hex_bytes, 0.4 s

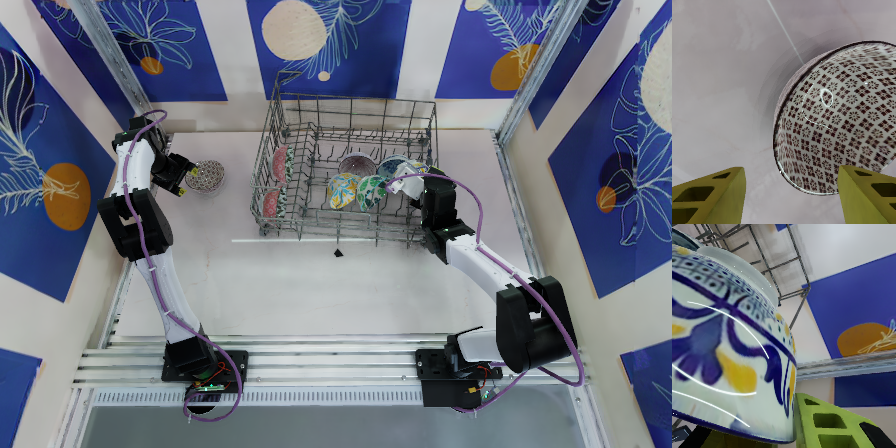R 230 742 582, 13 29 95, 42 -88 21, 6. L -442 864 655, 17 94 28, 48 -33 81, 45. Camera 960, -1 86 51, 100 1 0

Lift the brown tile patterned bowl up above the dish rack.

74E6218758D8737670FFF8527AC8E678F81D80D81E
